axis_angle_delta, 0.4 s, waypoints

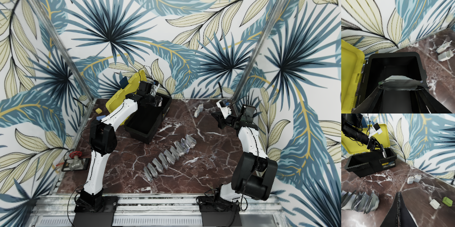R 401 -301 235, 69 62 -38, 67 -74 0, 0. L 577 29 181, 67 -34 -65, -46 -89 0, 58. Camera -118 -58 894, 62 -1 -78, -1 -100 0

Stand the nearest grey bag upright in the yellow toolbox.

right position: 0.0 0.0 0.0; rotation: 0.32 0.90 -0.29 0.1
left position: 1.3 0.1 -5.6; rotation: 0.38 0.84 0.39 4.6; gripper: 4.0
